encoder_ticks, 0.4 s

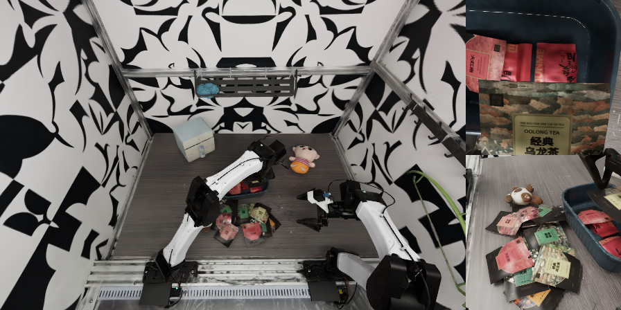R joints -12 61 41 -69 -67 -90, 176 -183 185, 19 90 -40, 98 -21 0, 88. L joints -50 131 131 -81 -13 -61, 333 -32 152, 26 4 -96, 22 -98 2, 76. Camera -124 71 883, 63 -1 -78, -1 -100 0
1909,2746,2511,1265,1287,1029,88,1484,3535,3540,1124,1906,1357,76

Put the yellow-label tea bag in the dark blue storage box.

1909,2746,2511,1265,1287,1029,88,1538,3597,3450,1293,1940,1450,76
